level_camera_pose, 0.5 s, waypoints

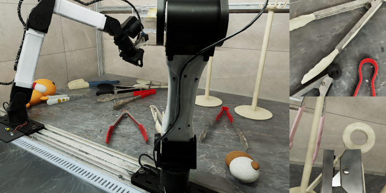R 193 52 776, 64 18 75, 76 -29 -58, 34. L -28 213 1024, 36 71 60, 77 13 -62, 21. Camera 372, 0 34 94, 100 0 0
R548513444564518575576471442034 L493553506536571560577513438021

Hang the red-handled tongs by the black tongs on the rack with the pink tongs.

R573495442584493554554498416000 L501572504539577551579501439027
